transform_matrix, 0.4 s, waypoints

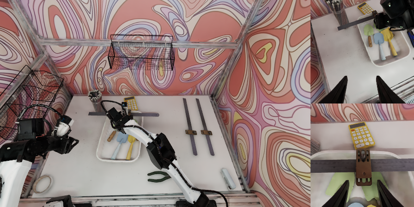R 490 73 86, 72 -5 -70, -4 -100 2, 57. L 258 288 256, 56 -24 -79, -38 -92 1, 59. Camera -77 -74 910, 64 -4 -76, -3 -100 3
right matrix: 0.697 -0.044 0.715 0.490 -0.015 -0.999 -0.046 0.073 0.717 0.022 -0.697 0.086; gripper: 0.057
left matrix: 0.735 -0.383 0.559 0.258 -0.302 -0.924 -0.237 0.288 0.607 0.005 -0.794 0.256; gripper: 0.059

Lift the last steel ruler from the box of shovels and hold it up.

right matrix: 0.697 -0.042 0.716 0.496 -0.023 -0.999 -0.037 0.073 0.717 0.010 -0.698 0.083
left matrix: 0.736 -0.376 0.563 0.258 -0.291 -0.927 -0.238 0.288 0.611 0.012 -0.791 0.255; gripper: 0.060
